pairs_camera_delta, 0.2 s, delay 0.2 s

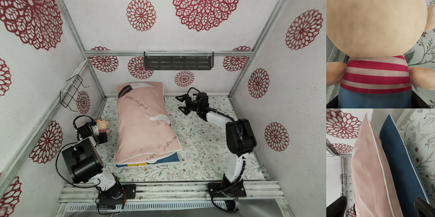R 109 -38 938, -77 -23 59, 27 72 64, 92. L -436 202 929, -16 7 98, 97 -20 17, 74. Camera 882, 1 -65 -76

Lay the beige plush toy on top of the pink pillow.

R: position x=+0 y=+0 z=+0 grip=+1 | L: position x=+8 y=-5 z=-22 rotation rx=-3.3 ry=+1.8 rz=-1.6 grip=-12
